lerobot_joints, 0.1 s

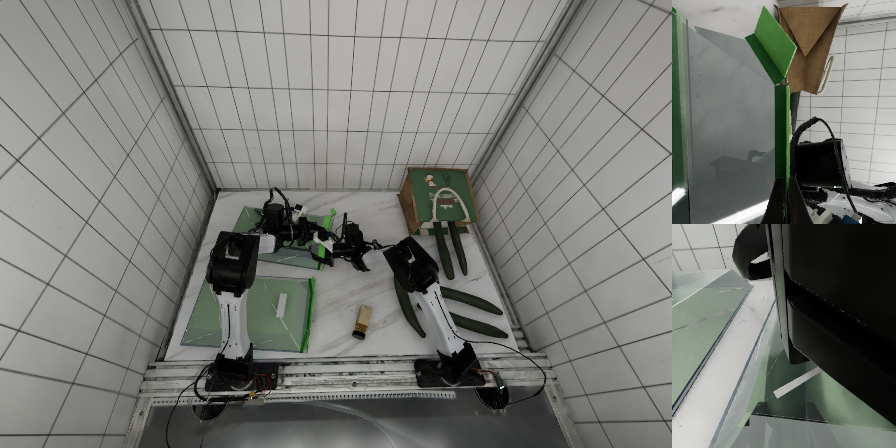R joints 33 144 84 41 -52 -12, 404 125 25, 5 98 -21, 100 -6 -5, 27. L joints -9 123 70 24 65 -58, 454 79 98, 22 -95 -21, -3 -22 98, 1. Camera -137 67 909, 61 -4 -79, -2 -100 3
{"right_j1.pos": 33.0, "right_j2.pos": 143.8, "right_j3.pos": 83.7, "right_j4.pos": 41.4, "right_j5.pos": -51.8, "right_j6.pos": -11.9, "right_grip.pos": 29, "left_j1.pos": -9.0, "left_j2.pos": 123.2, "left_j3.pos": 69.5, "left_j4.pos": 24.1, "left_j5.pos": 64.7, "left_j6.pos": -57.9, "left_grip.pos": 1}

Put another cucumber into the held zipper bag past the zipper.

{"right_j1.pos": 32.9, "right_j2.pos": 144.0, "right_j3.pos": 84.0, "right_j4.pos": 44.6, "right_j5.pos": -50.0, "right_j6.pos": -11.2, "right_grip.pos": 43, "left_j1.pos": -9.0, "left_j2.pos": 123.2, "left_j3.pos": 69.5, "left_j4.pos": 24.1, "left_j5.pos": 64.7, "left_j6.pos": -57.9, "left_grip.pos": 0}
